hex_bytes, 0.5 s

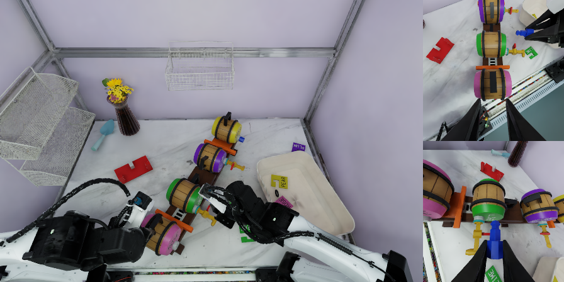R 12 699 323, -55 65 53, 50 -25 83, 21. L -182 633 212, 30 81 51, 88 -2 -48, 40. Camera 884, 0 77 64, 100 0 0

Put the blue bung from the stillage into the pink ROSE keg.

98B5DA660752857624FFF800800800800800800943
